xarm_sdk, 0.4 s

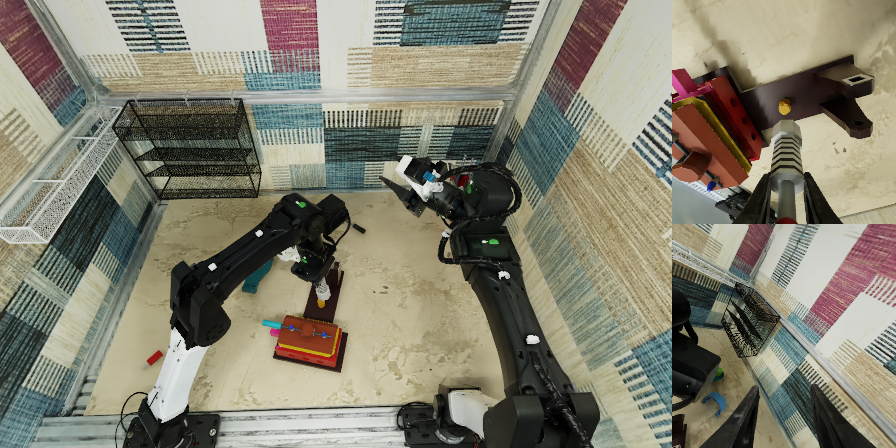R 363 -179 447, 67 74 4, 60 -57 56, 43. L 298 -25 158, -3 -10 -99, 85 -53 3, 25. Camera -122 -65 881, 63 0 -77, -3 -100 -2
right.set_servo_cartesian([363.3, -179.4, 446.5, 85.8, -55.5, 141.3])
right.set_gripper_position(396)
left.set_servo_cartesian([298.3, -24.7, 158.0, 178.5, 5.8, 58.1])
left.set_gripper_position(232)

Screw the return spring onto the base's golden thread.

right.set_gripper_position(391)
left.set_servo_cartesian([301.6, -21.4, 129.6, 180.2, 0.9, 63.4])
left.set_gripper_position(0)
